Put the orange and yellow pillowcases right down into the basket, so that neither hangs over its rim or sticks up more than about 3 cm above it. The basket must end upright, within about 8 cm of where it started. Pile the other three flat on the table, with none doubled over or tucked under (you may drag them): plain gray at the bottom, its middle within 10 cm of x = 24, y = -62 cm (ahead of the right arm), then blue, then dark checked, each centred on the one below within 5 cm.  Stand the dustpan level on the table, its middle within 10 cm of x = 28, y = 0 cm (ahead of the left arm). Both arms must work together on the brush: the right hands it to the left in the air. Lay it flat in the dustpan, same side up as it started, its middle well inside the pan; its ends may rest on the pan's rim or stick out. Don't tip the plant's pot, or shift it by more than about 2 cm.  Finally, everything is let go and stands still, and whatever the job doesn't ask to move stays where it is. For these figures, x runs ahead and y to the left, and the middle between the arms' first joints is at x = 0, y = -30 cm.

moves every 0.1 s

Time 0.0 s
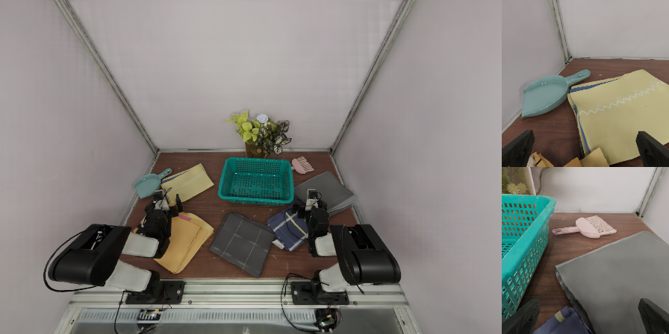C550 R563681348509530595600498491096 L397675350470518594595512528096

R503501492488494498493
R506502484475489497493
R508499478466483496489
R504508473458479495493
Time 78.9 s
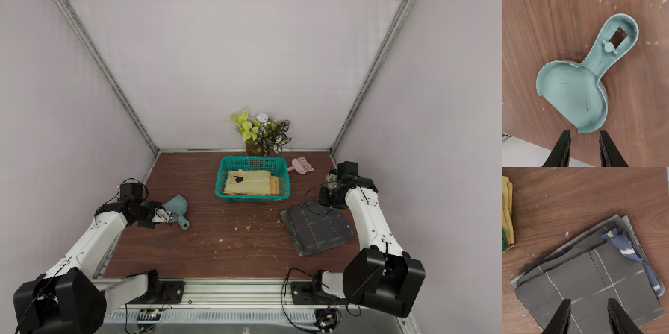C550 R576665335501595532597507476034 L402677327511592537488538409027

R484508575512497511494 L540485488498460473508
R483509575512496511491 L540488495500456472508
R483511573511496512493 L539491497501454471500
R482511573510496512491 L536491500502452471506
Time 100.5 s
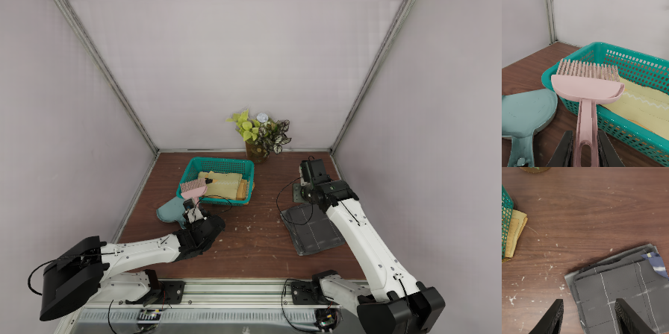C550 R548648335502585553600500496050 L435667334461527588590490543021

R497496507504497501500 L413531493495466511490
R498496506503498501500 L429540490492473511490
R499497504 L444549489489480509490
R500498502 L464558487487490508490
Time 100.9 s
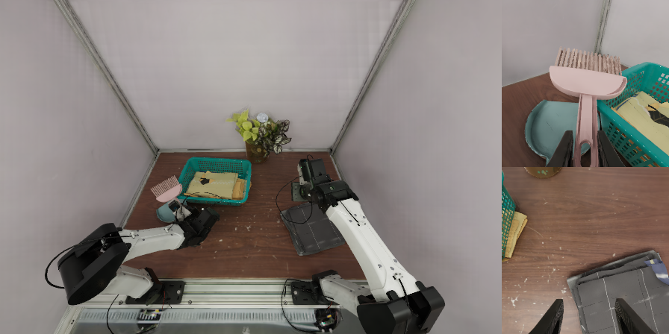C550 R546647336500583556600501499050 L416672336434517573572487568021

L476565486484496506490
L485559485481500505490
L491550487478503502490
L495542489477505500490
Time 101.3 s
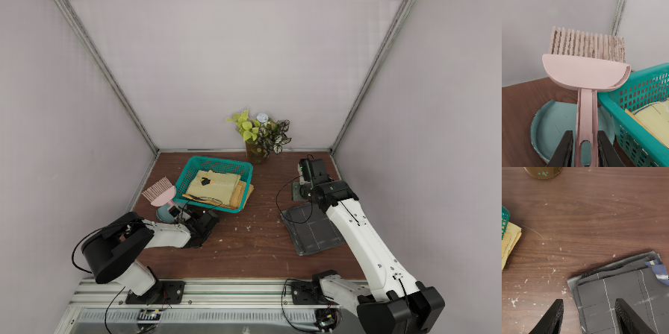C550 R547647337500583556600501499050 L412677336429510569568486572021

L495540489476505499490
L495539489476505500490
L494539488476505501490
L495539488476505501490
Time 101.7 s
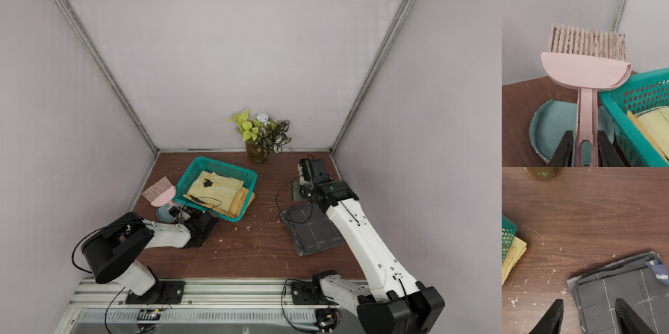C550 R547647337500583556600501499050 L412677336429511569568485572021

L495539488476505501490
L495532488475505501490
L495525488475505501490
L495519487475505501490
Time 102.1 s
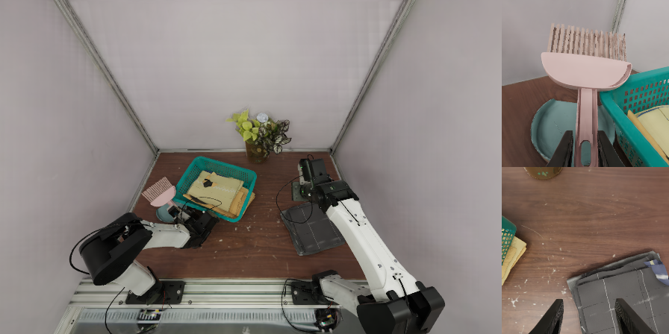C550 R547647337500583556600501499050 L412677335429513570568486572021

L495513488477505501490
L495508488479504502490
L495504488481504503490
L495500489482503504490
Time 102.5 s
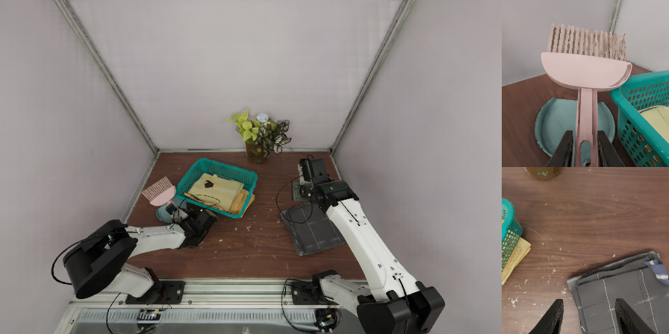C550 R547647337500583556600501499050 L412675334432520570570489571021

L495496489484502505490
L495490489486502505490
L494483488489501505490
L490474484492500505490
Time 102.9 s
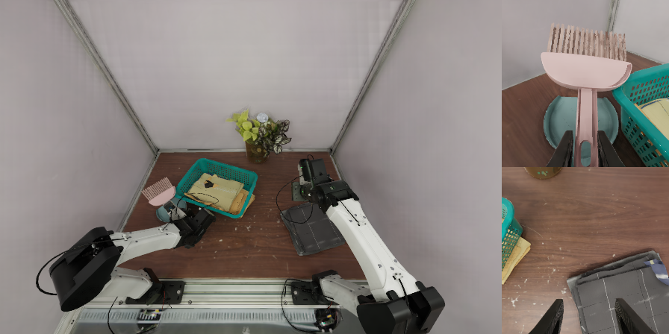C550 R547647336500583556600501499050 L411672333433527570571495570021

L488467482495500506490
L486464478496500507490
L484463475495500507490
L486473481495499508490
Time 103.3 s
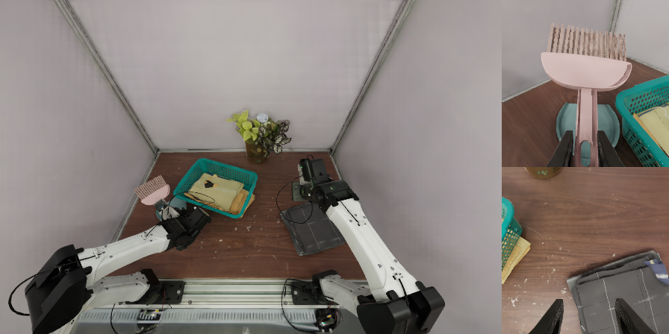C550 R547647336500583556600501499050 L409662328434528570571494570021

L489483486495499508490
L491493491495499508490
L494495493496499507490
L495494495497500506490
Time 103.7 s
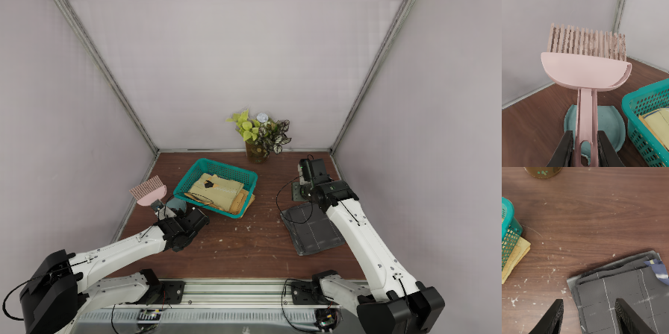C550 R547647336500583556600501499050 L408661326433528569571497570021

L496494496498500506490
L496494497498500506490
L497494498499500505490
L498495499500500504490
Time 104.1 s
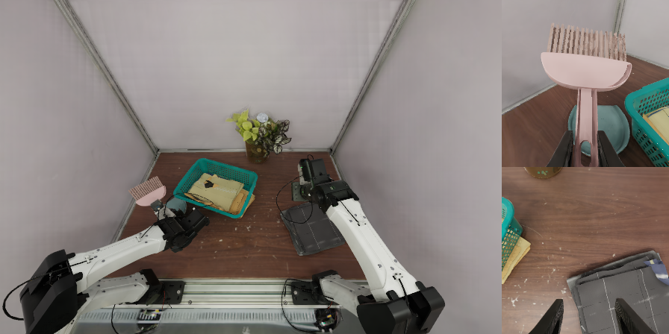C550 R547647336500583556600501499050 L407660326432528568571500570021

L498496499500500503490
L499497500
L499498500
hold
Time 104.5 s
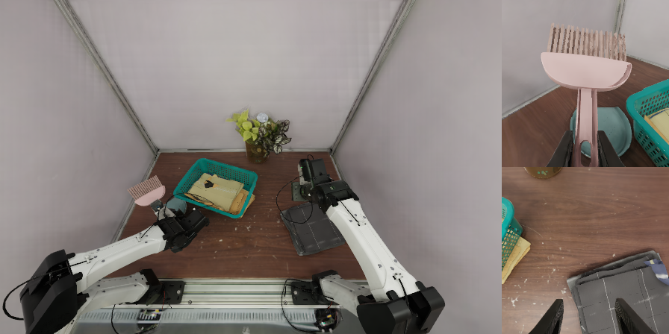C550 R547647336500583556600501499050 L407659325432527568571502570021

hold
hold
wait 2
R486504503496503501500
R472509507492506503500
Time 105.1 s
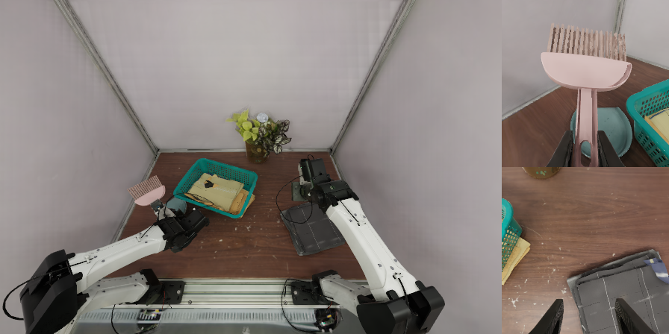C550 R545647337500584555600502497050 L407659325432526568571502570021

R462513510489508504500
R458518510487509504500
R461519507486511504500
R462517506486511504500
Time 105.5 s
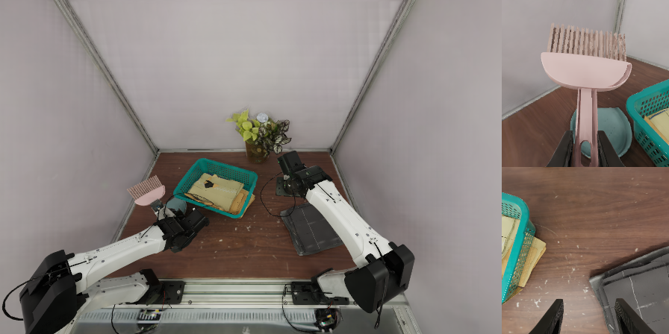C550 R532650341499590545599505491050 L407659325432526568571502570021

R462517506485512504500
R461519505484512504500
R461520503484511504500
R459522500483510504500
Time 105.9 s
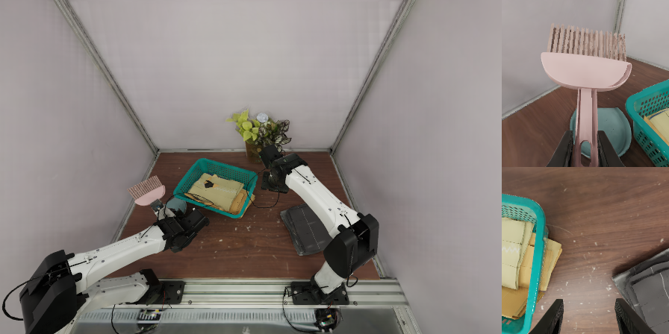C550 R519654346499594534598508480050 L407659325432526568571502570021

R458522499483510504500
R458521499483510504500
R459524498481509504500
R460527496480509503500
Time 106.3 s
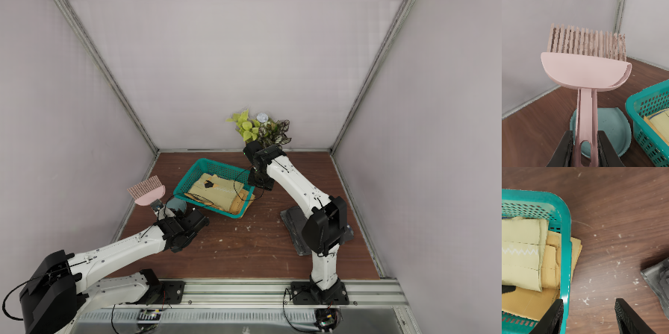C550 R506658351496597523595511470050 L407659325432526568571502570021

R464527494481508502500
R474533490482506500500
R484535486483504498500
R492535486485503496500
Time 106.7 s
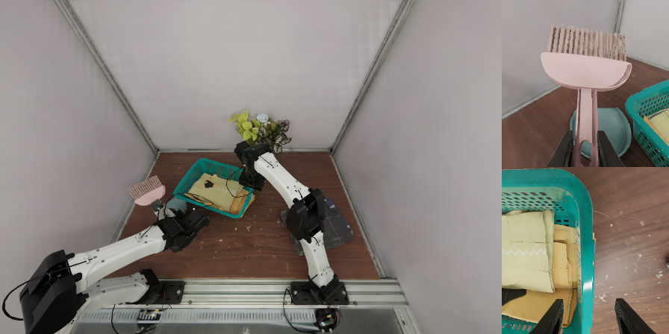C550 R498665352495599511592508462050 L407659325432526568571502570021

R494528488489502496500
R495525490491500497500
R496522490492499497500
R496523490492499497500
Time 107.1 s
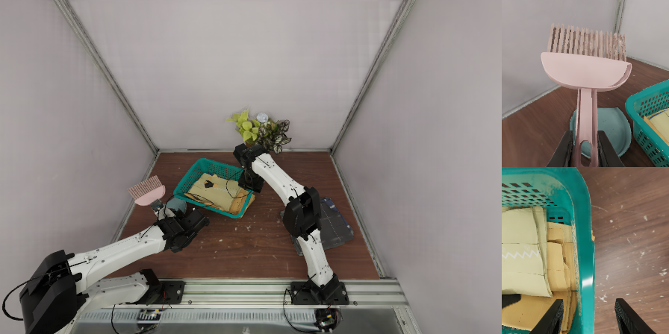C550 R498668351497600507592506460050 L407659325432526568571502570021

R497525491492499496500
R497526491492499496500
R497525490492499496500
R497525490492499497500
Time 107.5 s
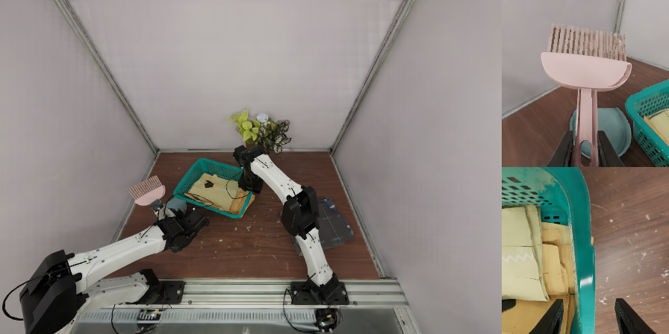C550 R497671351498600505592504460050 L407659325432526568571502570021

R497523491493499497500
R497521490493499497500
R498520490493499497500
R498519490493498497500
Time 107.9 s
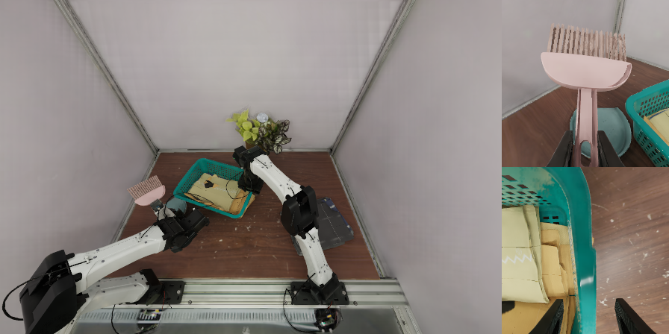C550 R497672351498600504591503460050 L407659325432526568571502570021

R498519490494498497500
R498518490494498497460
R498516491494499497460
R498510494496499498470
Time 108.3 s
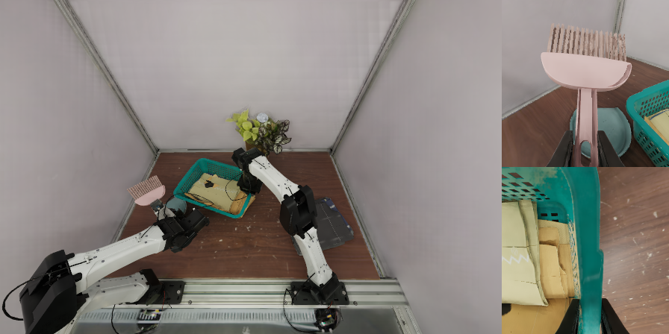C550 R496675351499600502592502460019 L407659325432526568571502570021

R501508494496499498482
R501508494496499498482
R501508494496499498482
R501507494496500498490
